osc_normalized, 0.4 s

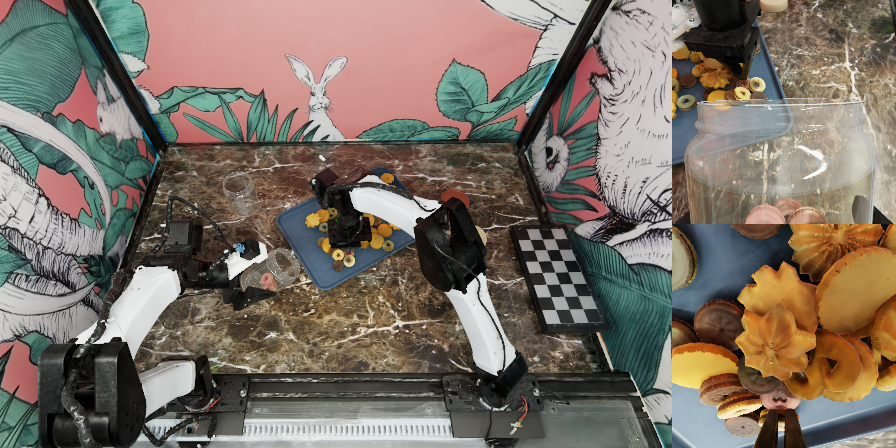R 339 -13 39, -1 0 -100, 8 -100 0, 4. L 217 171 129, 21 -82 -53, -97 -26 2, 82. Camera -139 8 871, 55 1 -83, 0 -100 -2

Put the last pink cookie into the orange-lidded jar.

[0.000, -0.001, -0.043, 0.000, 0.000, 0.000, 0.92, 0.000, 0.000, 0.000, 0.000, 0.000, 0.000, 0.12]
